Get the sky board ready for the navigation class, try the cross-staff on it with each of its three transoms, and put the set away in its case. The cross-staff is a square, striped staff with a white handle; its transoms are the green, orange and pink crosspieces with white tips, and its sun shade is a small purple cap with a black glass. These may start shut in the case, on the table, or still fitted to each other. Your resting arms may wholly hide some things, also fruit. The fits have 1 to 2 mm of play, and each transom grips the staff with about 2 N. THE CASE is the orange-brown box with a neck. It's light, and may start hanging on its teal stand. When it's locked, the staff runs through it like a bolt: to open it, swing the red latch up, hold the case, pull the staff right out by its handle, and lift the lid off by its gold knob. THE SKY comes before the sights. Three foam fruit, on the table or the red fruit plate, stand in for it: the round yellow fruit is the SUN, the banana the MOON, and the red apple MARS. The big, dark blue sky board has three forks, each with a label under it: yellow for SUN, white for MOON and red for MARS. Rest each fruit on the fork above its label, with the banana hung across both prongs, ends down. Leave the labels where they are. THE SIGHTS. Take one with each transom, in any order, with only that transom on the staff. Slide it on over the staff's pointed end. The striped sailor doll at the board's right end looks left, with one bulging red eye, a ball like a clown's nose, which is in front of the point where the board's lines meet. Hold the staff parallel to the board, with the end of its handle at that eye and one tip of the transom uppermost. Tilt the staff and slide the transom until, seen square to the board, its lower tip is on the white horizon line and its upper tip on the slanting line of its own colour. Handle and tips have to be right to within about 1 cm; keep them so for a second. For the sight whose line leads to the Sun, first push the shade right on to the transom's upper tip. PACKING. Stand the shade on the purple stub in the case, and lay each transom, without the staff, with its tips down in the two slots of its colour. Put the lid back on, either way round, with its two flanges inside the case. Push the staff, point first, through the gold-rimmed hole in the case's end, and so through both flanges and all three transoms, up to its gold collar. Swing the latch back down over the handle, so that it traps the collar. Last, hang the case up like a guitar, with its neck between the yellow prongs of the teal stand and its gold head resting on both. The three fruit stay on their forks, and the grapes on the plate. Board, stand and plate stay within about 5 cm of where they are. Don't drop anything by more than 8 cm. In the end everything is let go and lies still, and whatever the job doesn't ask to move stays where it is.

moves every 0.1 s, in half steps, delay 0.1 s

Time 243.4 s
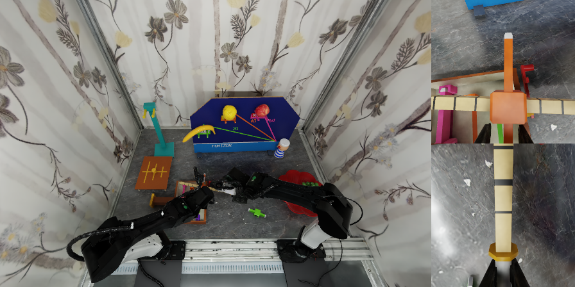C551 R529706340485595528518475595014 L486706342510572568598502483029

L504498502
L502498501
L501496503
L501496503
L501496503
L501496503
L501496503
L501496503
L501496503
L502496501
L502496501
hold
L502498501502500501471
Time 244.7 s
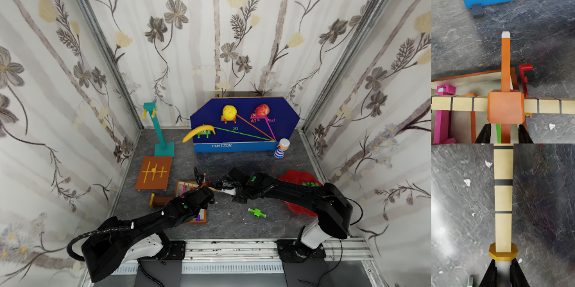C551 R529706340485595528518475595014 L486706342511573568598502482029

L500498500502500501471
L500498500500500500488
L500498500500500500494
L500500500500500500494
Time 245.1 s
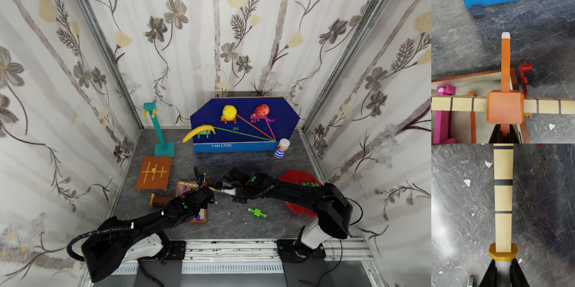C551 R529706340485595528518475595014 L486706342511573568598502483008

L500498500500500500493
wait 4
R505500498 L500500500501498503493
R508500497 L502500501503494503493
R514500497 L499500502503494503493
R521502496 L499500502501494503493
R522502494
